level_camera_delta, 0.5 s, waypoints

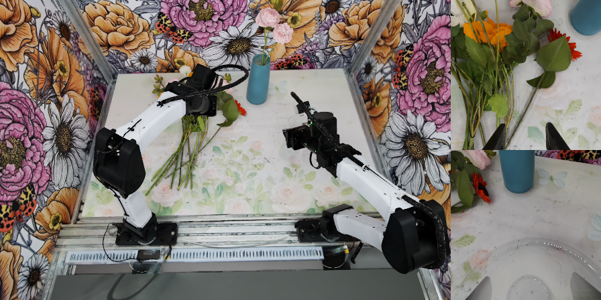R 225 737 484, -24 59 77, 95 1 30, 72. L -82 714 562, 14 85 51, 99 -8 -13, 37. Camera 888, -2 88 48, 100 2 0

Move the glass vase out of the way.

R500493511510502502478 L469507472483491508501
